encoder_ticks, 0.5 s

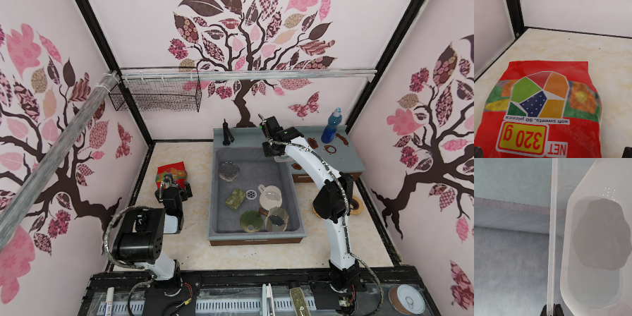R joints 27 126 127 -63 20 13, 496 -114 194, 55 -10 -83, 10 -98 19, 3. L joints 0 92 20 52 -15 -4, 384 354 86, 90 29 -32, 29 -96 -4, 95. Camera -126 62 885, 64 -1 -77, -2 -100 -1
2358,3483,3499,1330,2278,2195,3,2053,3093,2278,2638,1874,2004,95

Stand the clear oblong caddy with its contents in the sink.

2504,3468,3409,1326,2386,2435,0,2053,3093,2278,2638,1874,2004,95
